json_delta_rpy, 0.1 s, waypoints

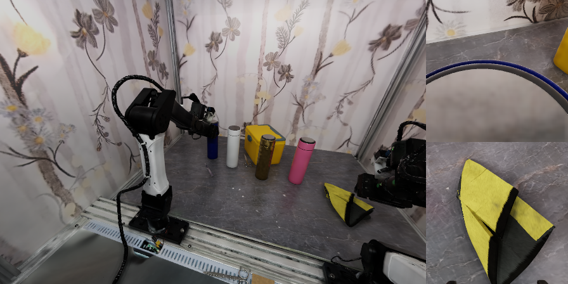R 211 -334 155, 65 -10 -75, -15 -99 0, 50. L 482 260 162, 83 -22 -51, -26 -97 0, 63. Camera -283 25 536, 84 25 -48, 29 -96 0

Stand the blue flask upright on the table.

{"right": {"position": {"x": -0.6, "y": 0.1, "z": -0.6}, "rotation": {"roll": -0.1, "pitch": 0.0, "yaw": 0.2}, "grip": 0.50}, "left": {"rotation": {"roll": 0.2, "pitch": 0.6, "yaw": 0.1}, "grip": 0.22}}
